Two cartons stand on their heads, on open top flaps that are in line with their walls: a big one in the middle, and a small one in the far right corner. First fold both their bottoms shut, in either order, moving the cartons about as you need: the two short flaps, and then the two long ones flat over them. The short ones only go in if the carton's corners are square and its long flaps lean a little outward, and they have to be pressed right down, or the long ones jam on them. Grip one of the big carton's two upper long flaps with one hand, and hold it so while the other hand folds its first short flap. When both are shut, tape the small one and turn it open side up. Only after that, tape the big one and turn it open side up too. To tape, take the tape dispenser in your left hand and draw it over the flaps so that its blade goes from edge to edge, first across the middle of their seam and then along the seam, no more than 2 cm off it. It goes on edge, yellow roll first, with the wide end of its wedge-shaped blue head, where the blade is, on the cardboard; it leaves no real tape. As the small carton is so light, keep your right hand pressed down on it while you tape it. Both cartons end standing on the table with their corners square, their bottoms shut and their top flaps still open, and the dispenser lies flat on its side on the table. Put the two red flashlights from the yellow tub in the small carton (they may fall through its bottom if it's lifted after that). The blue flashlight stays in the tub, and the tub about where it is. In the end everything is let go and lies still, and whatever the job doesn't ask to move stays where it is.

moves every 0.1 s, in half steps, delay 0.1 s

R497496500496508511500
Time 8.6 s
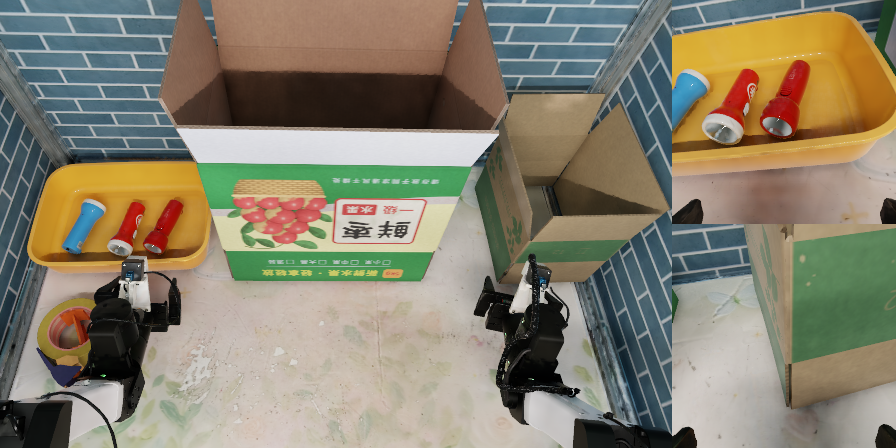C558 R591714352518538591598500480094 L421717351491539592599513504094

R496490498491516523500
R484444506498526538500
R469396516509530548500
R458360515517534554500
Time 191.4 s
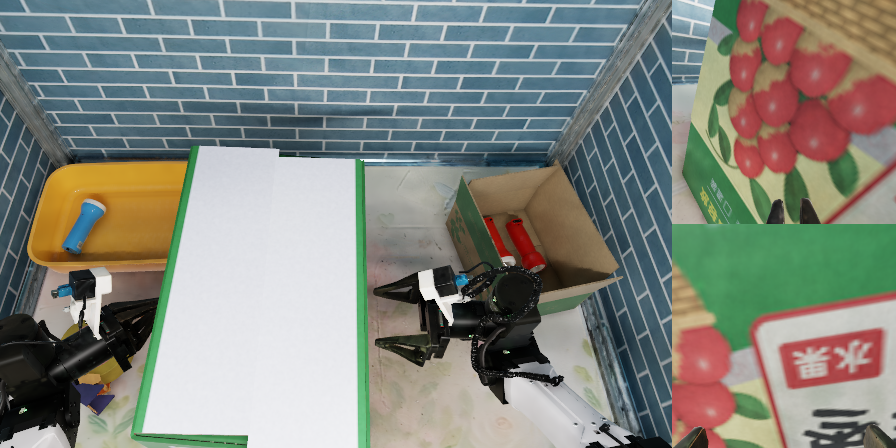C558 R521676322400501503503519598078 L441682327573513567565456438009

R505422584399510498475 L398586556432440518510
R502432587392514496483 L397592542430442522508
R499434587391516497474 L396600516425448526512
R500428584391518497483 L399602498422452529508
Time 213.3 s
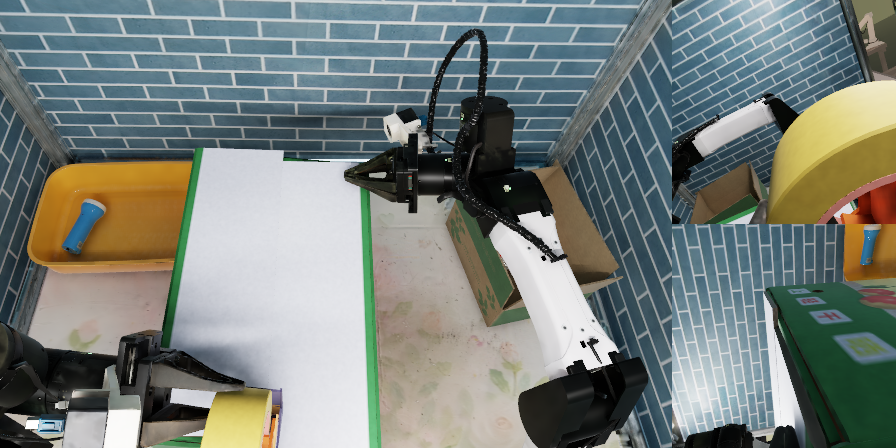C558 R508642358402517508516599497000 L484614272599498488490543410024

R503616526458514481500 L499522420471524512490
R503618526456514479500 L501494457478514511490
R503618526456514479500 L507466486488506507490
R503618526456514479500 L495444522489492509490
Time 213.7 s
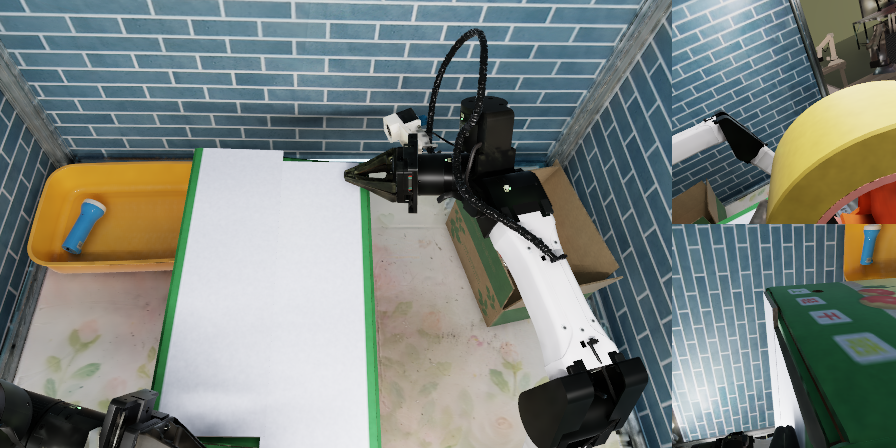C558 R508642358402517508516599497000 L482612257597499475477537410024

R503616526458514481500 L484442547486482509490
R503616526458514481500 L467460582479466512490
R503616526458514481500 L454476598475458513490
R503618526456514479500 L442492606472452513490
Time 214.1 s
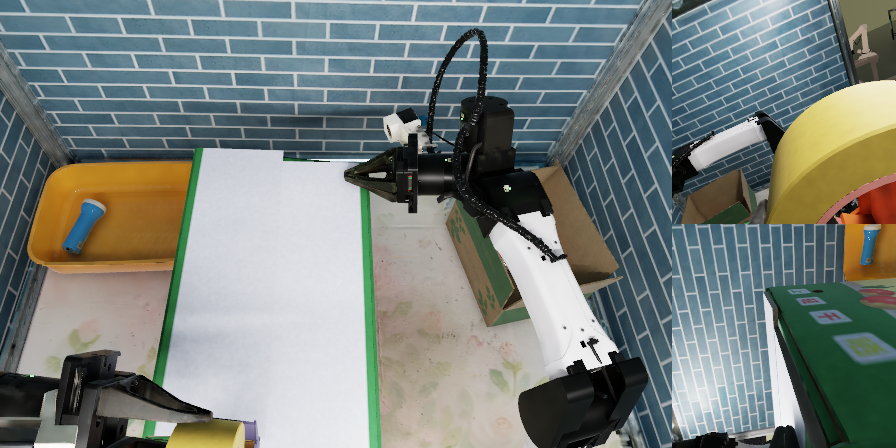C558 R508642358402517508516599497000 L479600268600500494495537407024

R505618525456514479500 L436504608471452509490
R503618526456514479500 L427520606470452507490
R503616526458514481500 L420528604468452506490
R503616526458514481500 L407542604468450506490
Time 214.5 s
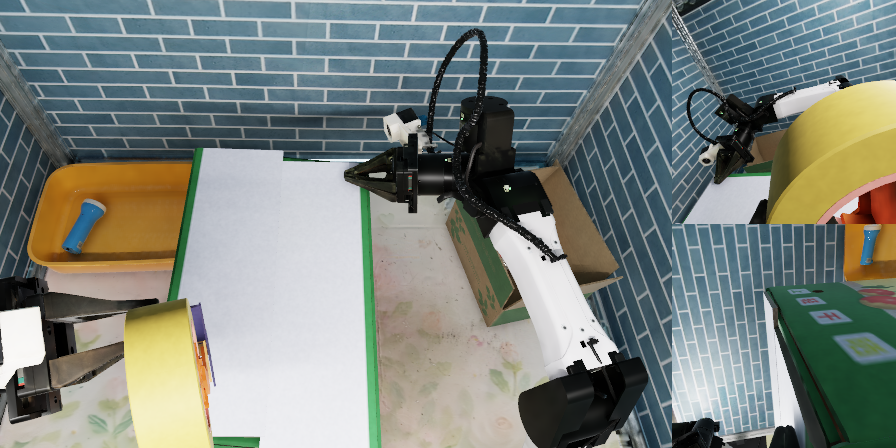C558 R508642358402517508516599497000 L467596289595505532529532410024

R503616526456514479500 L397558604468448506490
R503618526456514479500 L389578595465448508490
R503618526456514479500 L389588588464452510490
R503616526458514481500 L390608574459458511490
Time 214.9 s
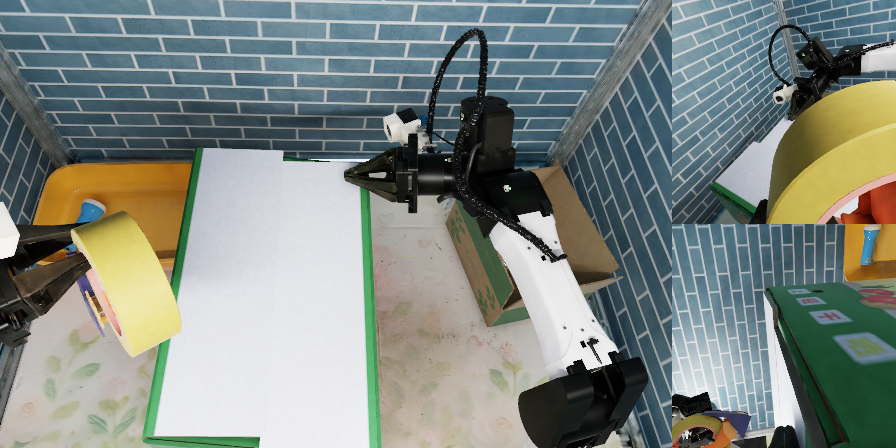C558 R508642358402517508516599497000 L445605312574518565561523424024

R503616526458514481500 L395624559455462509490
R503616526458514481500 L403636542452468511490
R503618526456514479500 L406642534449472511490
R503618526456514479500 L414646522449476511490
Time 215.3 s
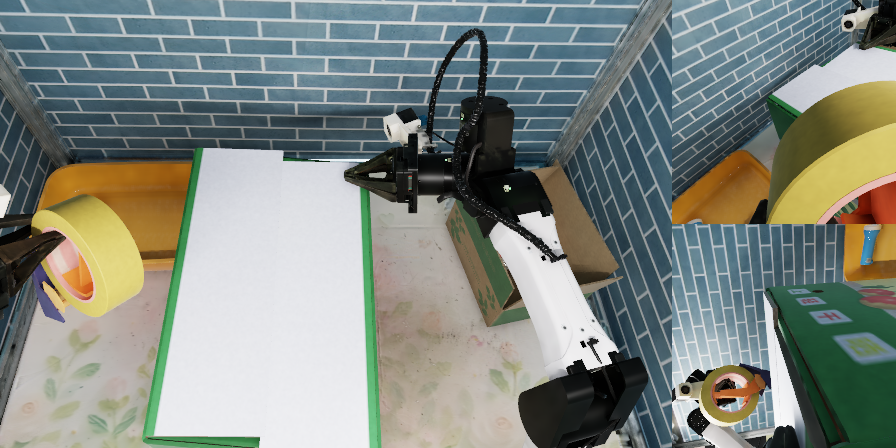C558 R508642358402517508516599497000 L425623322553540575577516438024

R503618526456514479500 L422652513448480512490
R503616526456514479500 L430652507450482515490
R503616526456514479500 L431646508454484517490
R503616526458514481500 L440650506454486517490
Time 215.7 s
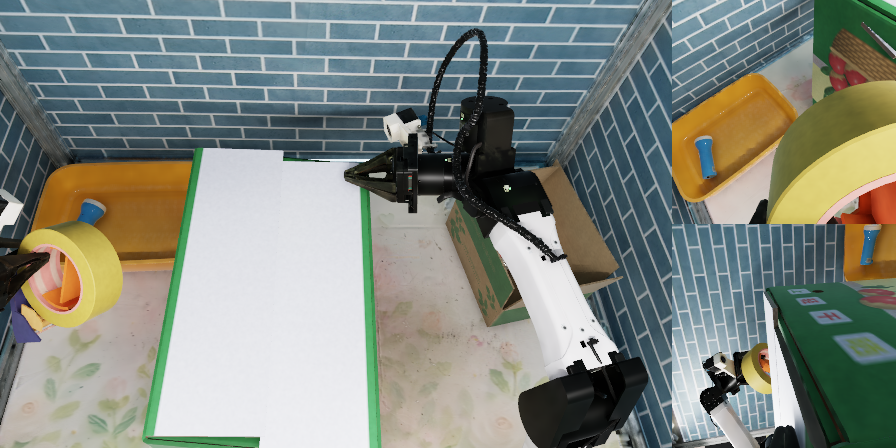C558 R508642358402517508516599497000 L413643324537562569583511445024

R503616526458514481500 L446652504454488517490
R503616526458514481500 L450654500453486516490
R503618526456514479500 L451654497452484514490
R505618525456514479500 L452654496452482514490
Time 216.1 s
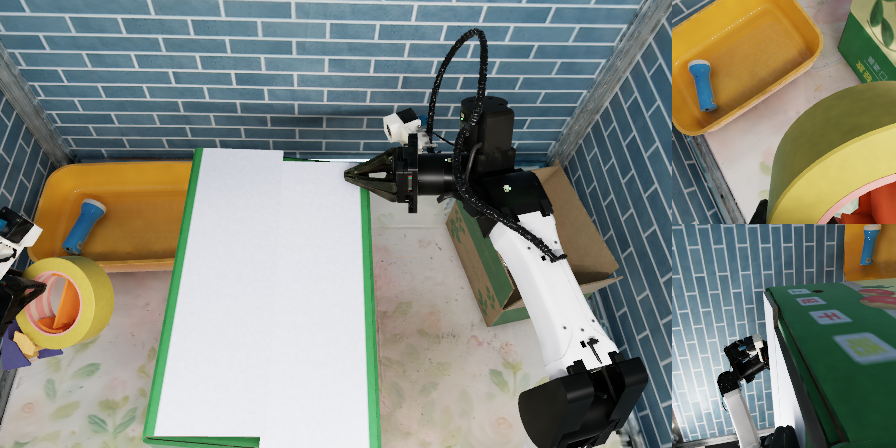C558 R508642358402517508516599497000 L401667324521582553587509452024

R503618526456514479500 L452656493452480514490
R503616526458514481500 L453658487450480515490
R503616526458514481500 L455656483452478517490
R503616526456514479500 L458656478452480517490
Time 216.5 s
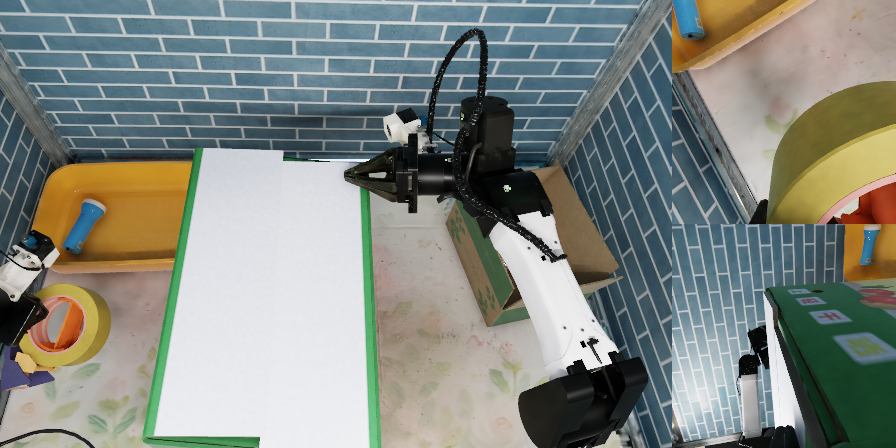C558 R508642358402517508516599497000 L390694323504596529591508460024

R503618526456514479500 L463656474453480516490
R503616526456514479500 L475642476462484511490
R503616526458514481500 L485628479471488503490
R503616526458514481500 L503600485483494496490
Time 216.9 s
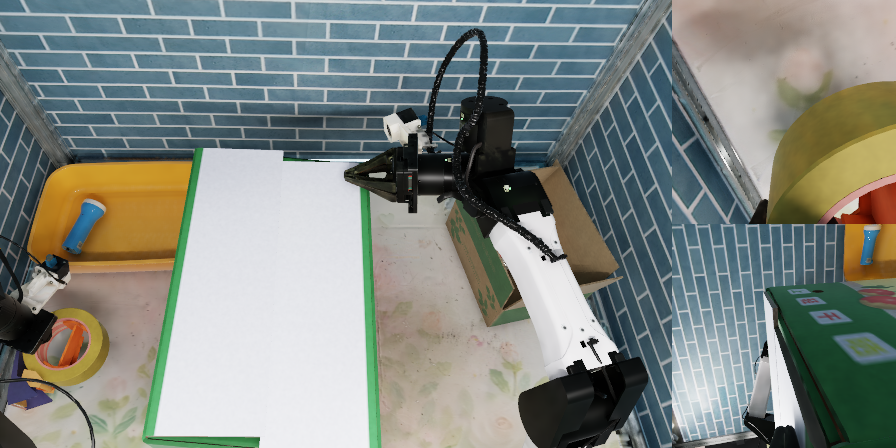C558 R508642358402517508516599497000 L382717321493599510594510467024

R503616526458514481500 L514580488491496489490
R503618526456514479500 L526560481491498486490
R505618525456514479500 L535550473489500483490
R503618526456514479500 L537538469487502485490
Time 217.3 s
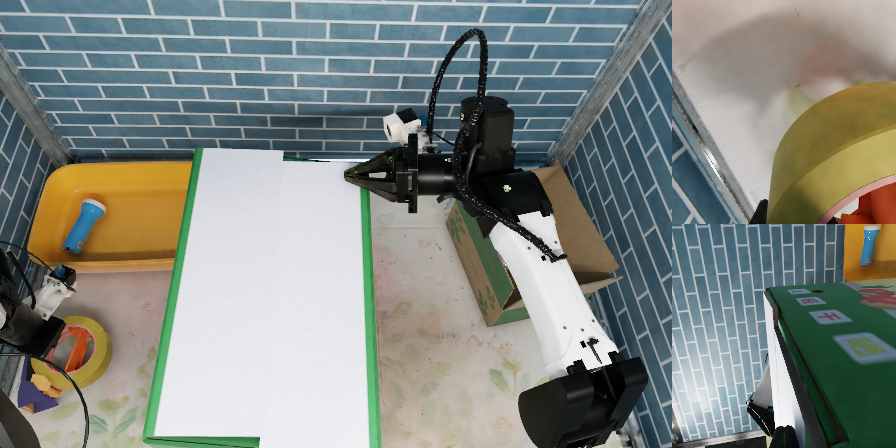C558 R508642358402517508516599497000 L381725323491599510594512468024

R503616526458514481500 L538530468487502485490
R503616526458514481500 L537524469487502485490
R503616526456514479500 L537522469486502483490
R503618526456514479500 L537522466486502483490
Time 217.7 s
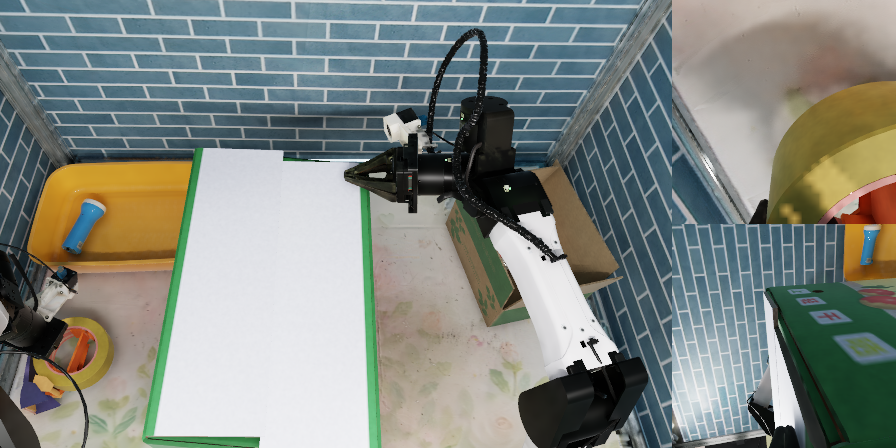C558 R508642358402517508516599497000 L381726323490599510594512468024

R503618526456514479500 L537522466486502483490
R503616526458514481500 L535520470487500485490
R503616526458514481500 L529514476491500486490
R503616526458514481500 L520506486494500490490
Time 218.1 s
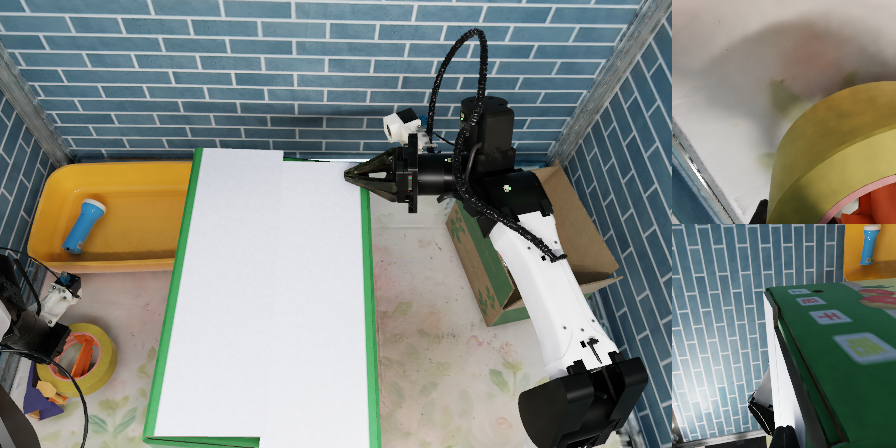C558 R508642358402517508516599497000 L383728320494600506594508468024

R503618526456514479500 L513502494498500494490
R503618526456514479500 L507500499
R503618526456514479500
R503616526458514481500
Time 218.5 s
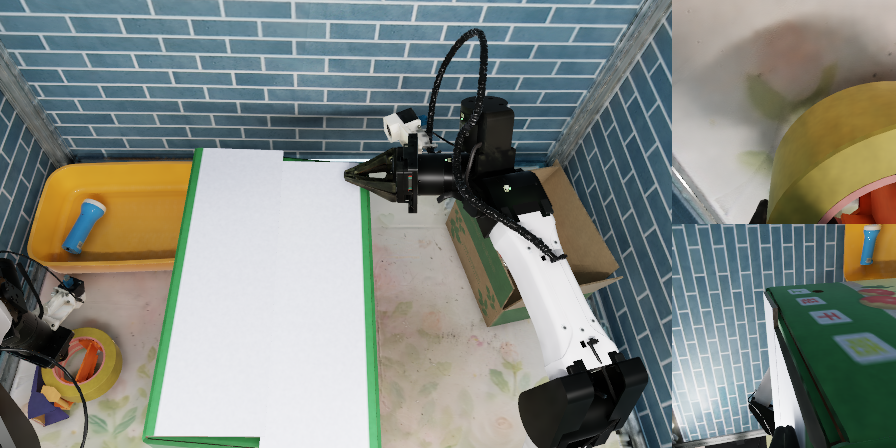C558 R508642358402517508516599497000 L385729319497600504595504468024

R503616526458514481500
R503616526458514481500
R503618526456514479500
R504598520462512482500 L495502504
R503578516467510486500 L495506507504500502490
R504544507477506491500 L495516504
R503512497485502494500 L495522504501500502490
R502488493493498498500 L497522503501500502507
R502462490504496502500 L495518504
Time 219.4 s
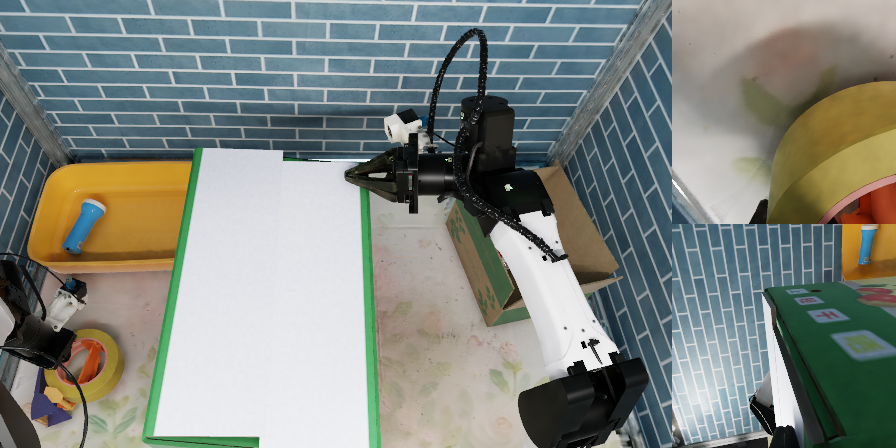C558 R508642358402518508517598495000 L385731319498600504595504468024

R508436485528494508514 L499512498500500500516
R516422479546490511506 L502508496499500498516
R540442469560490512511 L502480493497500500517
R563448457576490512506 L503452487496502498507
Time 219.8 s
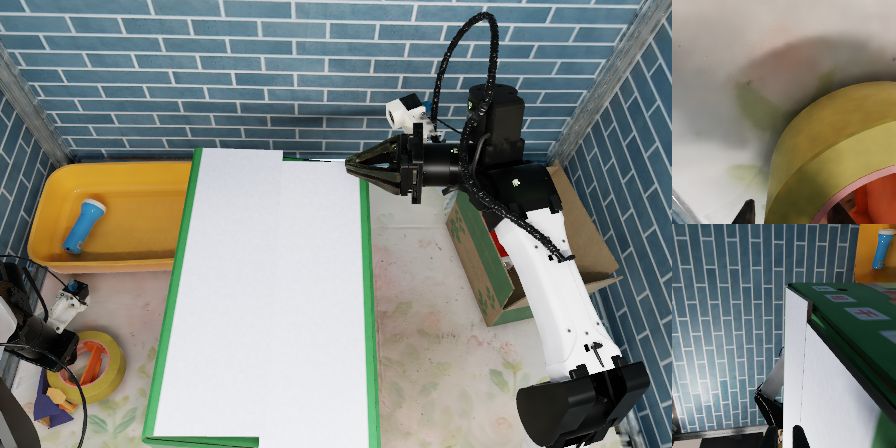C558 R509634357401514507514599507008 L386732318499600504595502468040

R579470445589492509521 L504418499504506499500
R576484439599492509515 L504390515514510501500
R554520437603490505523 L521398532536520499500
R537550438603490502516 L537418544549532496500
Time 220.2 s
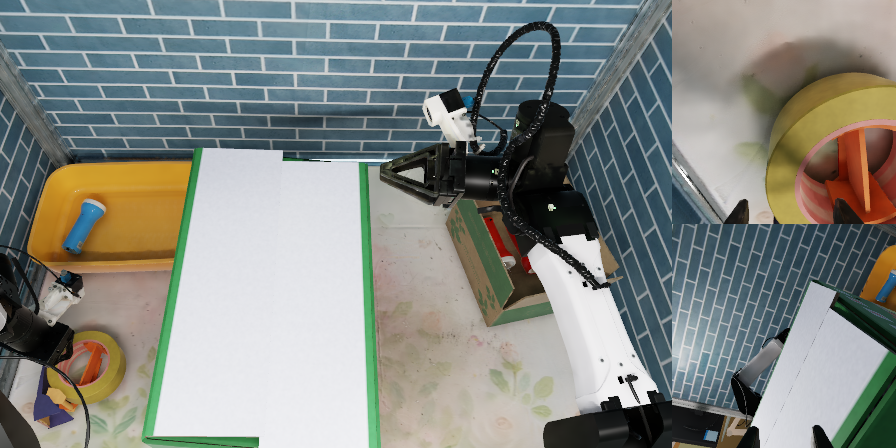C558 R520632351401506509510590543031 L386722320500600507594502467045

R521574438602488501523 L560442546560544494492
R514586436602488501515 L571454550566552494492
R510586431602490501523 L576454551573554497489
R510584424603490502516 L575444555578556500494
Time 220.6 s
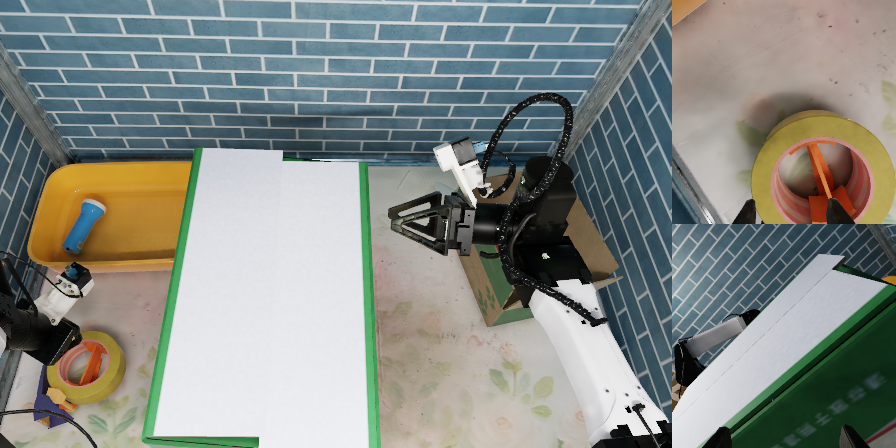C558 R524647341400503505506565576060 L396713323509595531587508452036

R504576421605492504523 L573438553581556500491
R502572418605492504515 L572434552584556500494
R494570424600494505514 L574432548584556500491
R491568430596496503507 L574428542584556500494
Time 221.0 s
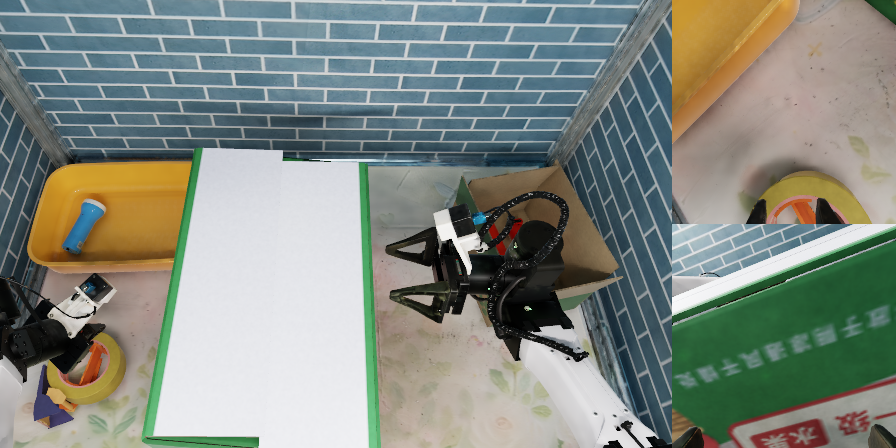C558 R525664328400501501502522598089 L410706327525576560573526436024

R483566439581498503500 L575424536585558502492
R480566449568502503500 L575422531588558502494
R484556462547502503500 L576422520586558503491
R488546476528504502500 L577420511586558503494
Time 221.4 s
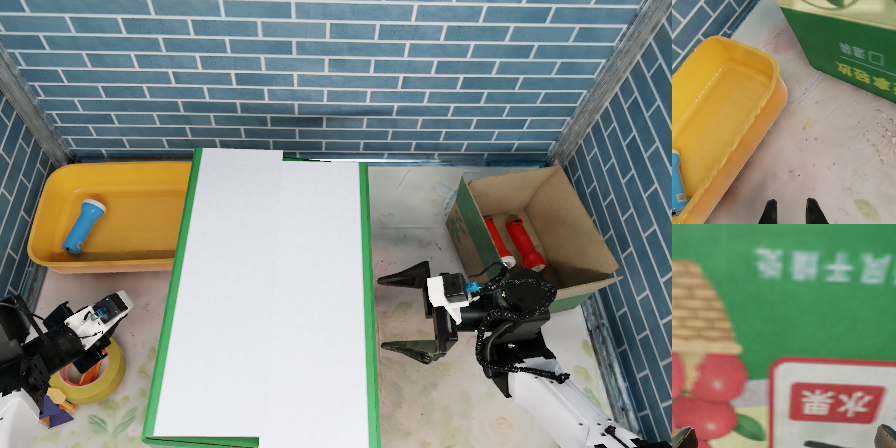C558 R522674319400500497497491600093 L420701329543554572560543432015

R492528491514506501500 L574414501588558505494
R496524498503506500500 L575414492588558505500
R498518501496506498500 L571418482582558504500
R498518501492506499500 L569422476579560504500
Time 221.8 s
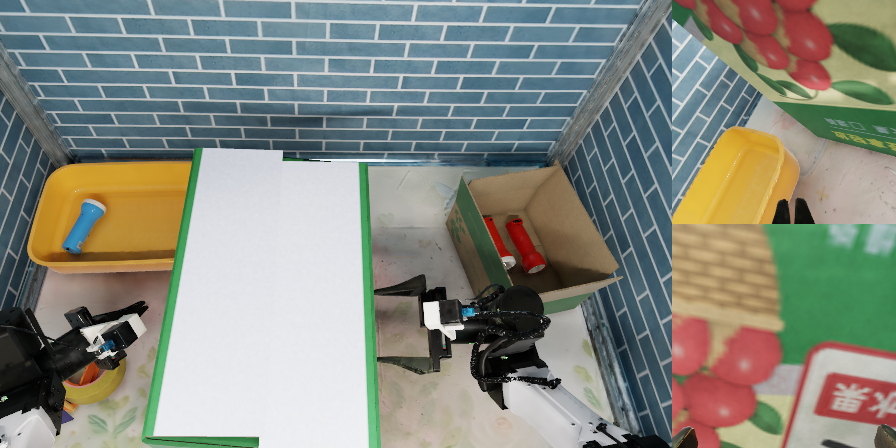C558 R521677316400499497497479598093 L432693329563527572544565437005

R500522503486506499500 L561424470573558506495
R501524504483506499500 L556432464569554508495
R502528506479506497500 L546442464560546510500
R502530506476508496500 L539452465553540513500
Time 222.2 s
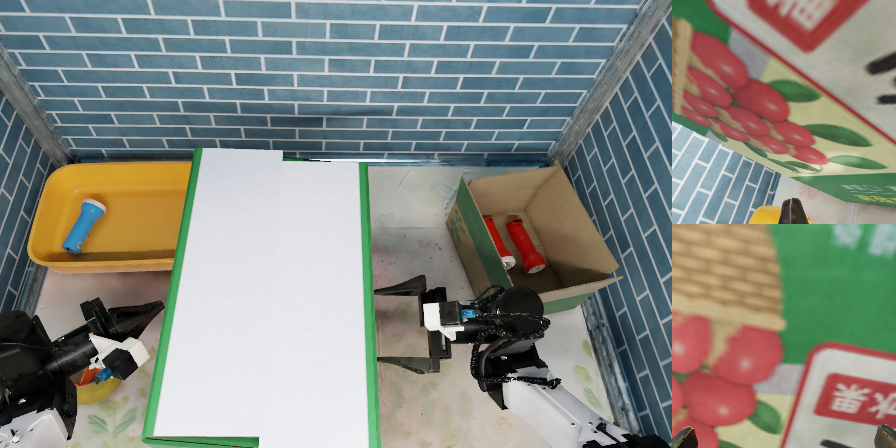C558 R521677317400499497497478598093 L441685325582506557529582450000

R502528506476508496500 L526464475539528512500
R502526506480506498500 L519476482528518508500
R502524506483506499500 L508488491518508506500
R501522504485506497500 L503494497511502504500
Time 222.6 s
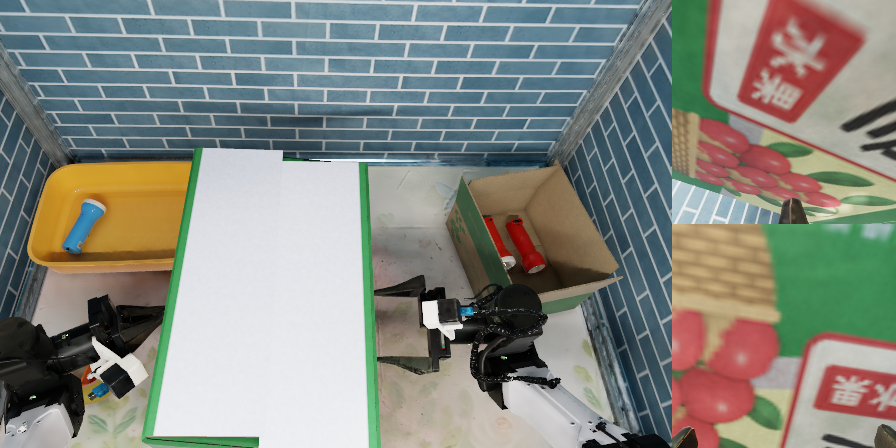C558 R521678317400500497497481598093 L445680321590501543518590461000

R501522502485506497500 L499496498508498504500
R501518502486506499500 L498498501506498500500
R503510500492504499500 L498498501506496500500
L497498503506496500500
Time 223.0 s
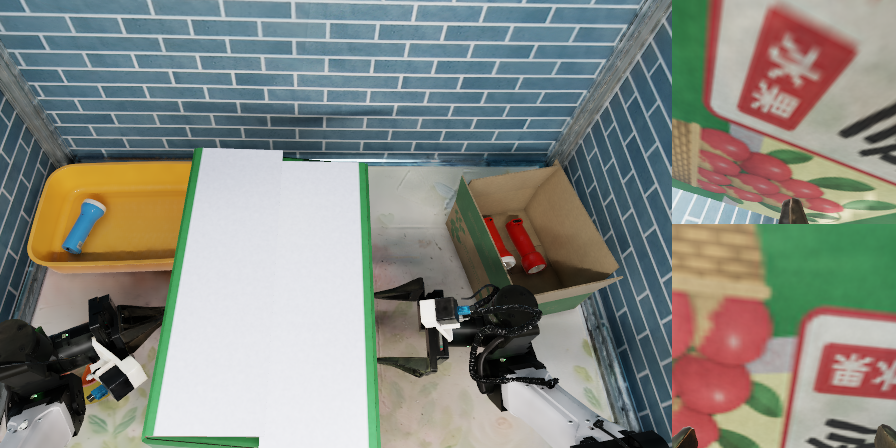C558 R521682317400501500500489599093 L446680321591501542517591462000

R501496502 L498500504
R500496500 L498500504
R500496500 L498500504
R500496500 L498502504
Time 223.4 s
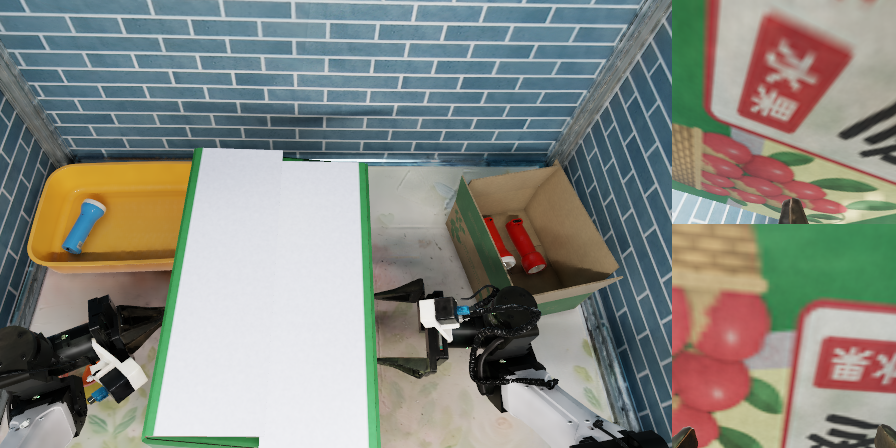C558 R521682317400501500500489599093 L446679321591500542516592464000

R500496500 L498502504
R500496500 L498502504
R500496500 L498502504
R500496500
